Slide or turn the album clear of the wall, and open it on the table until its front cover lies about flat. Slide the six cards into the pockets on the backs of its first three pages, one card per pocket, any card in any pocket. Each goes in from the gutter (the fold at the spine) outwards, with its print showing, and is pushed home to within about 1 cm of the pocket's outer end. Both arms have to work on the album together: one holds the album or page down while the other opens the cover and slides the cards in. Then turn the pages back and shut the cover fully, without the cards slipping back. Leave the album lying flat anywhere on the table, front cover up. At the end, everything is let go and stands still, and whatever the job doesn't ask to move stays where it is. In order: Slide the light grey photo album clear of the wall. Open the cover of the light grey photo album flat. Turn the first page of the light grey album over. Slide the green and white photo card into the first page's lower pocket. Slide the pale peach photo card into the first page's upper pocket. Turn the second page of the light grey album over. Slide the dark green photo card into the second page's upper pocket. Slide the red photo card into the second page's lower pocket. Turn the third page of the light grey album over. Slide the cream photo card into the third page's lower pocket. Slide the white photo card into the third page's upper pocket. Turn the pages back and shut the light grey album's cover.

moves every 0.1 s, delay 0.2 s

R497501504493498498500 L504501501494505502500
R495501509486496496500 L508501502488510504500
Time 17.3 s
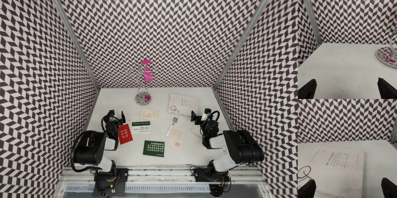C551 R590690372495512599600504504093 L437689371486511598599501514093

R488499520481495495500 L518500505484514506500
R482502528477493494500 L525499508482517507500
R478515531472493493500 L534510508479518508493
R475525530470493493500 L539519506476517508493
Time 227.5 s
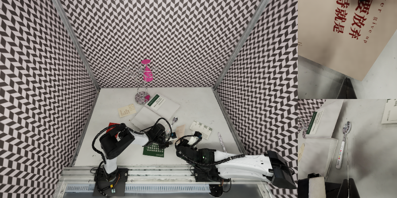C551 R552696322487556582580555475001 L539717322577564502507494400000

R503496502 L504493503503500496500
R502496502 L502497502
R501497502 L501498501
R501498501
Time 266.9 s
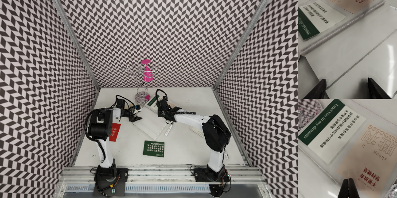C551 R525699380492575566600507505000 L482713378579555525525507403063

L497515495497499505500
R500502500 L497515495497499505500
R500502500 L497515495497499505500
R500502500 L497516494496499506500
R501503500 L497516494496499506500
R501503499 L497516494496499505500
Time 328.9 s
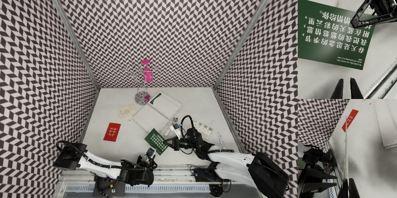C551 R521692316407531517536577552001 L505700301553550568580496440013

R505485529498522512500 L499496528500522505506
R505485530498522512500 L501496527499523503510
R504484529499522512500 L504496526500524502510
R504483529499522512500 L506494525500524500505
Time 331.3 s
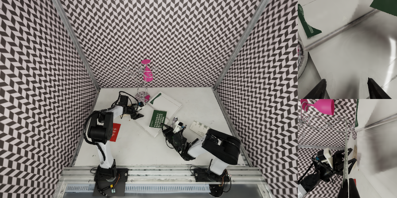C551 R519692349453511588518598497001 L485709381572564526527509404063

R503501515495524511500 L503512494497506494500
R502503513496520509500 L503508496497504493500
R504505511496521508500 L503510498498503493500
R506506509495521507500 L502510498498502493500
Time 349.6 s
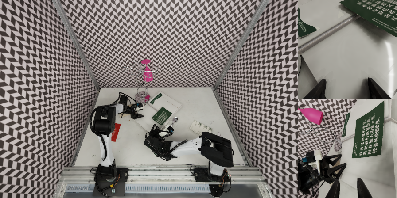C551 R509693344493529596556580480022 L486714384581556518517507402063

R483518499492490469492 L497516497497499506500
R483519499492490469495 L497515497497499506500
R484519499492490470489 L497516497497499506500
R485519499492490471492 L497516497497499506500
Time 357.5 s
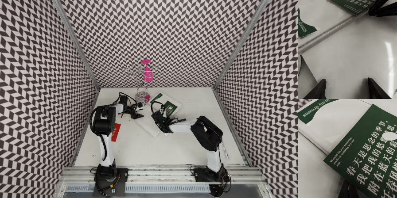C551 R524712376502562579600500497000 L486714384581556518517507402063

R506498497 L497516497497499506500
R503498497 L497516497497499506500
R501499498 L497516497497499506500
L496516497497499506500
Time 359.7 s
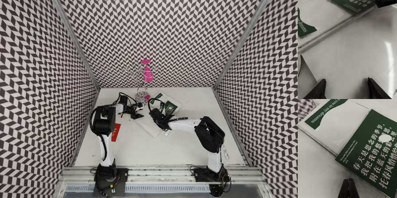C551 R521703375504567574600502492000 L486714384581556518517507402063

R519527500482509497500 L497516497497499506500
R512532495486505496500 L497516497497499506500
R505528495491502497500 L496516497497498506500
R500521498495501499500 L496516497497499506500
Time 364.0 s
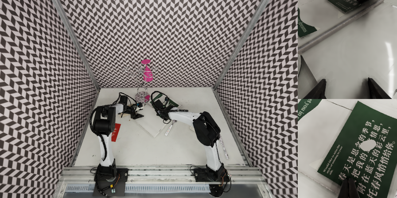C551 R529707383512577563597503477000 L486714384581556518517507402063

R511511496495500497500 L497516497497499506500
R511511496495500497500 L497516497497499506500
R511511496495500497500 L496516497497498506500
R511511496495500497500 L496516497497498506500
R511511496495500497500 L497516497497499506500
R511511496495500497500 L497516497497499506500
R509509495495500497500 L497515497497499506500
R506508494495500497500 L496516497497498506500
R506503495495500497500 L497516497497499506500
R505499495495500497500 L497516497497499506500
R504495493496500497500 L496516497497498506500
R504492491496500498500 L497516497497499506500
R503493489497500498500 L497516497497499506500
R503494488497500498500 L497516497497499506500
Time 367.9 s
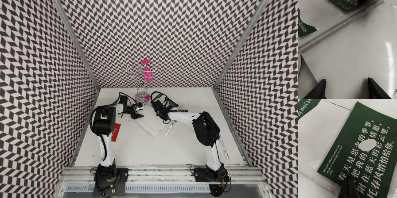C551 R529707383514576563597503476000 L486714384581556518517507402063

R502476498501499503500 L497516497497499506500
R500475495498499500500 L497516497497499506500
R499474491495499497500 L496516497497498506500
R499478489496499498500 L496516497497498506500
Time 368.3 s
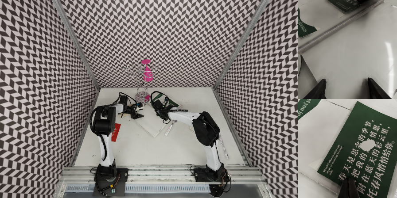C551 R529707383513577563597503476000 L486714384581556518517507402063

R499484491 L497516497497499506500
R501492493 L497516497497499506500
R501495497503500500500 L496516497497498506500
R501491501504500501500 L496516497497499506500
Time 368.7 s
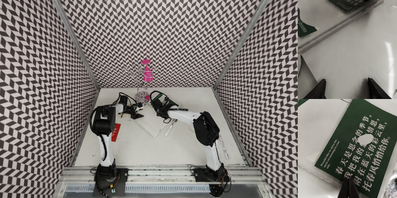C551 R530707379515581556597498477000 L486714384581556518517507402063

R502494502504500502500 L496516497497498506500
R502497501503500502500 L497516497497499506500
R502498501503500501500 L496516497497498506500
R501501500 L496516497497498506500
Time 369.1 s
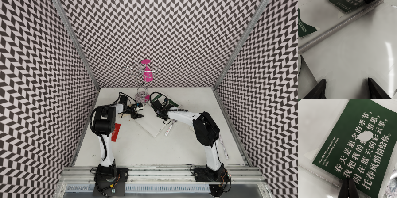C551 R530707379515580558597498477000 L486714384581556518517507402063

R501504500 L497516497497499506500
R502503499 L497516497497499506500
R502505498 L497516497497499506500
R503508497 L497516497497499506500
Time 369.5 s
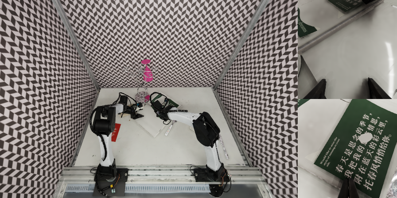C551 R530707380515578560597499477000 L486714384581556518517507402063

R503508497 L497516497497499506500
R503508496 L497516497497499506500
R503508495497499500500 L497516497497499506500
R503508495497499500500 L496516497497498506500
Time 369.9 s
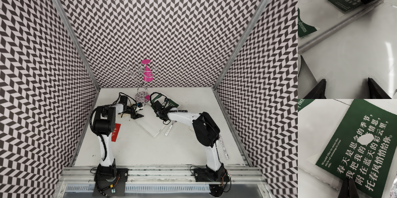C551 R529707381515577562597500476000 L486714384581556518517507402063

R503508495497499500500 L496516497497498506500
R503508494496499500500 L496516497497499506500
R503508494496499499500 L497516497497499506500
R503508494496499499500 L496516497497498506500
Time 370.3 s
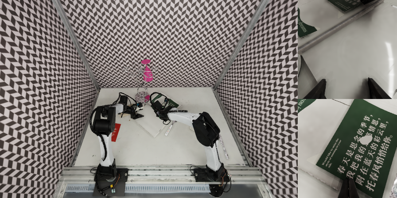C551 R529707381515577562597501476000 L486714384581556518517507402063

R503508494496499499500 L496516497497498506500
R504508494496499499500 L497516497497499506500
R504508494496499499500 L497516497497499506500
R503508494496499499500 L497516497497499506500
R503508494496499499500 L496516497497498506500
R505508496496499499500 L497516497497499506500
R506509497496499500500 L497516497497499506500
R508509498496499499500 L496516497497498506500
R509509500496499499500 L497516497497499506500
R509509500496499499500 L497516497497499506500
R510509500496499499500 L496516497497499506500
R510509499496499499500 L496516497497498506500
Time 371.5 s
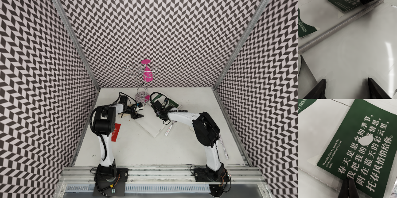C551 R529707381514577562597501476000 L486714384581556518517507402063

R510509498496499498500 L497516497497499506500
R508508496496499498500 L497516497497499506500
R506508495496500498500 L496516497497498506500
R506502496497500499500 L496516497497498506500
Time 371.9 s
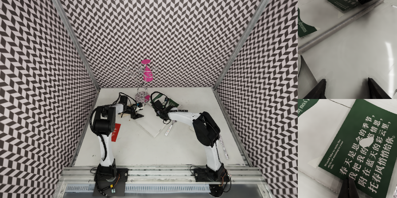C551 R529707382513577563597502477000 L486714384581556518517507402063

R506496497498500500500 L497516497497499506500
R505488498499500501500 L497516497497499506500
R504480498501500502500 L497516497497499506500
R504468499503500504500 L497516497497499506500
R503457500505500506500 L496516497497498506500
R503458500505499506500 L497516497497499506500
R502459501507500505500 L497516497497499506500
R502462503507500504500 L497516497497499506500
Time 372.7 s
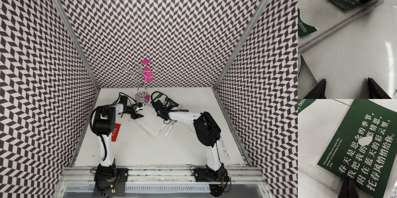C551 R530707381512579561597503477000 L486714384581556518517507402063

R502464505507501504500 L496516497497498506500
R502464505507501504500 L496515497497498506500
R502464506508501504500 L496516497497499506500
R502466506508501504500 L497516497497499506500
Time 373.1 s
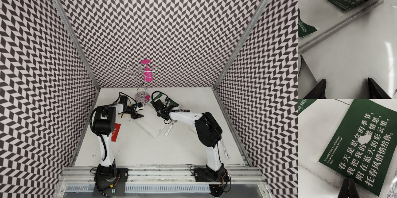C551 R530706380511579560597504478000 L486714384581556518517507402063

R501473505507501503500 L496516497497499506500
R501484504504501501500 L497516497497499506500
R501495503 L497516497497499506500
R501500503 L496516497497498506500
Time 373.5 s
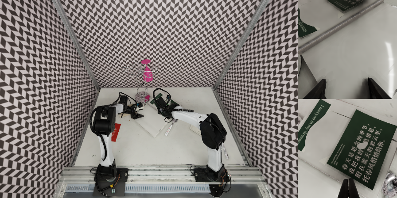C551 R530698381508576564597509478000 L486714384581556518517507402063

R500500503 L497516497497499506500
R500500502 L496516497497499506500
R499500502 L496516497497499506500
R499501502 L497516497497499506500
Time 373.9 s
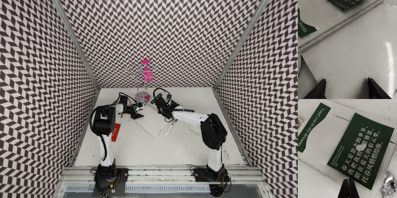C551 R530697381508576565597509477000 L486714384581556518517507402063

R499502501 L497516497497499506500
R499503500 L496516497497498506500
R499504500 L497516497497499506500
R500504500 L496516497497499506500
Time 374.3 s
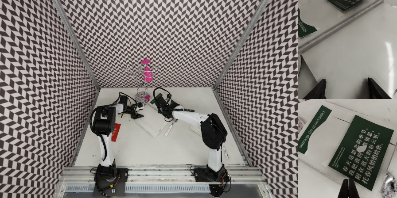C551 R530696382508575566597509477000 L486714384581556518517507402063

R500504500 L496516497497498506500
R500504499 L497516497497499506500
R500503499 L496516497497499506500
R500502499 L496516497497498506500
L496516497497499506500
L497516497497499506500
R501489506501492499500 L497494497497499506500
R503477512502485498500 L496472497497499506500
R505471525503479499500 L493464495496492505500
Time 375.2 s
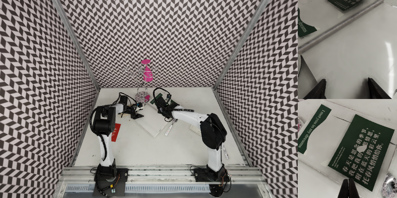C551 R530697382509575565597508478000 L486714384581556518517507402063

R505466534504477501500 L489457493497486503500
R500464532505478503500 L491455494499485499500
R496466535506478504500 L486454495501484497500
R494473535505477503500 L482458496502483496500
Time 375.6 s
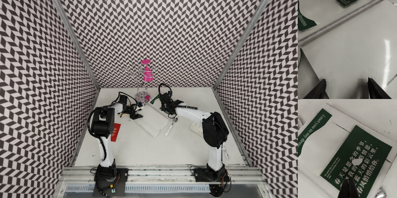C551 R536695390504576565600503491000 L484712381576562520523503403063

R495480539505477503500 L476461493501482495500
R498490543504478502500 L469461492502481495492
R499500542502478501500 L466461491504481495492
R497503541502477501500 L465463488504482495495
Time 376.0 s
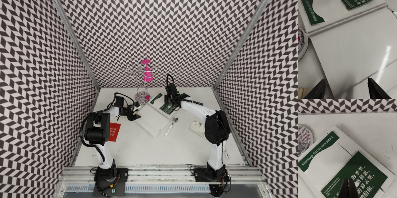C551 R538687402491573568600505507000 L478706377572563529538499408062

R496503540503477501500 L464466487504483496493
R496504538503477501500 L463469486504484496494
R497506537503477501500 L462472484504484496500
R494504523501481502500 L475476490504489496500
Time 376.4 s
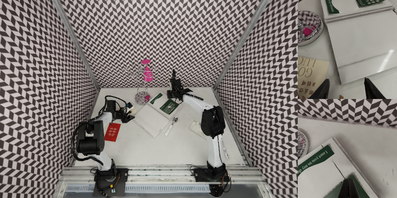C551 R542689417482572567597503523000 L466702371567562542555497416052

R494509518500481501500 L476477489504490497494
R493513517500480501500 L474478487504490497494
R494516524501478501500 L465479481504488496500
R494515515500482502500 L475479486504491496500
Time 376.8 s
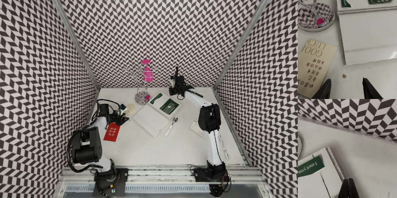C551 R545692428474571565593501536000 L456700366561562550565496424047

R495520508499482501500 L478481484503493496495
R493522502499481501500 L479483481503493495495
R490522505502479502500 L471484475503491495500
R489517502501483503500 L481483482504494496500
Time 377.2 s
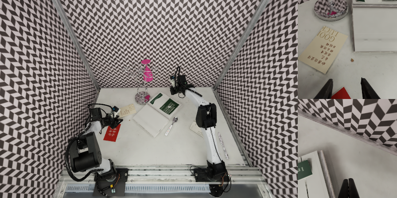C551 R547699435465571561586499550000 L443700361553562558576495435041

R491515499500487503500 L483484482505495496494
R490510499501491504500 L481487480505494496494
R488508498502493504500 L473489475504490496500
R489506499502494504500 L482486483505493497500
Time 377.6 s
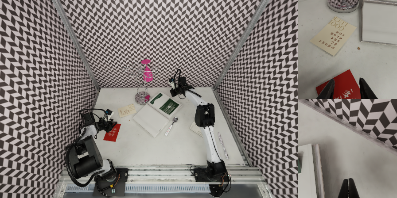C551 R547706436460572557581499558000 L435700356548562563582493444037

R490511498501495504500 L484488484505494497495
R490511498501495504500 L482491482505492497495
R490514498501496504500 L476494479504489497500
R491515497500496504500 L479496481504488497500
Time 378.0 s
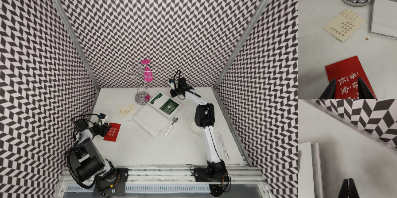C551 R546708436459571557580499560000 L425702350541562567589491455033

R491513498501496504500 L485495486505489498500
R490511499501496504500 L489495490506490498500
R490510498500496504500 L489491495507492499500
R490507498500496504500 L491490500507492500500
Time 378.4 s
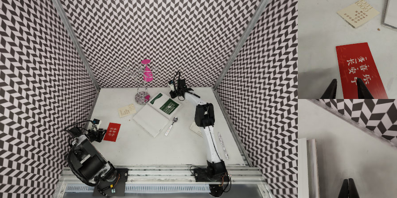C551 R546712436459571557580499560000 L418707342532563571594487469032

R491506497500496504500 L494491502506492500500
R491505497500496504500 L497492502506492500500
R491505497500496504500 L495492503506492500500
R491504497500496504500 L493492504505492501500
